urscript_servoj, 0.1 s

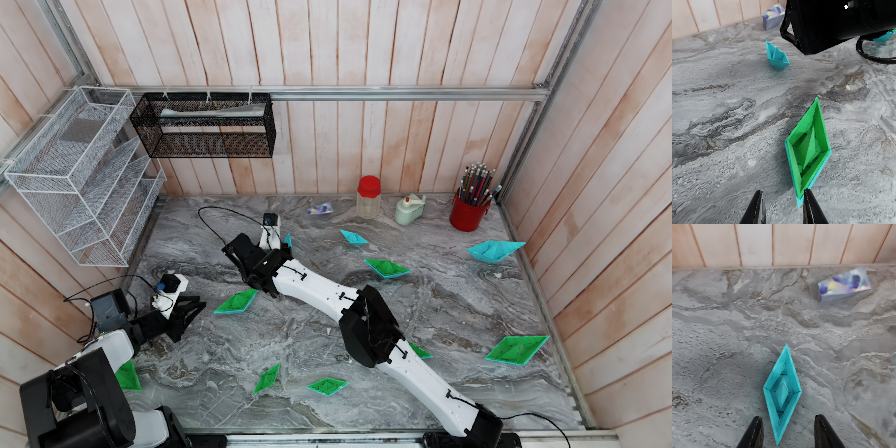R joints 55 156 145 -41 50 41, 472 126 92, 85 -12 -52, -11 -99 4, 32. L joints 29 76 27 -4 60 46, 297 304 101, 68 -61 -40, -65 -76 5, 19. Camera -141 -28 901, 65 0 -76, -1 -100 -1
servoj([0.9567, 2.7213, 2.5315, -0.7138, 0.8760, 0.7214]) # right
rq_move(167) # right
servoj([0.5148, 1.3271, 0.4766, -0.0731, 1.0393, 0.8024]) # left
rq_move(202) # left

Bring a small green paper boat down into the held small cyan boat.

servoj([0.9642, 2.8371, 2.6184, -0.6484, 0.9853, 0.7870]) # right
rq_move(164) # right
servoj([0.5281, 1.1218, 0.4476, -0.1371, 0.7483, 0.4319]) # left
rq_move(205) # left
